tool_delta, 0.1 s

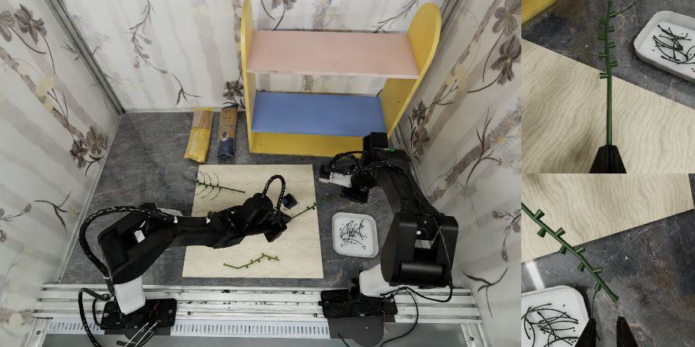R 235 785 430, -24 95 19, 30 -11 95, 16. L 61 836 366, 72 60 35, 44 1 -90, 4. Camera 894, -2 84 54, 100 3 0

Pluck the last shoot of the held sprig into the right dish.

R493493510504498502501 L500500500500500500496
